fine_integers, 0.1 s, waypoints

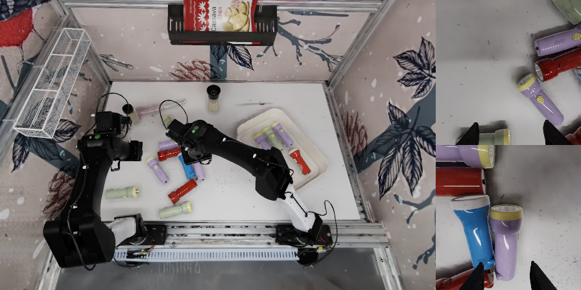R 275 98 92, 16 5 -99, 30 -95 0, 45. L 266 330 152, 33 -1 -94, 0 -100 1, 61. Camera -90 32 911, 46 -2 -89, 0 -100 2
27483,9824,9232,-30712,-4710,-2610,4501,26625,32976,15233,30899,14,5306,6073

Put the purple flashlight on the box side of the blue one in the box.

27985,10323,5232,-30809,-4718,-2502,4437,26581,32970,15181,30904,20,5230,5978
